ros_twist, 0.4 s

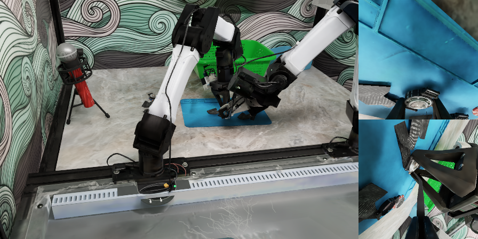R 248 -39 72, 88 -7 -47, 45 40 80, 8. L 303 1 22, -19 -9 -98, 48 -88 -1, 36. Camera -662 364 557, 84 -17 -51, -18 -98 2

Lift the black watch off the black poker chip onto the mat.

right_twist: {linear: {x: 0.000, y: 0.001, z: 0.000}, angular: {x: 0.00, y: 0.00, z: 0.00}}
right_gripper: {position: 0.000}
left_twist: {linear: {x: 0.000, y: 0.000, z: 0.001}, angular: {x: 0.00, y: 0.00, z: 0.00}}
left_gripper: {position: 0.031}
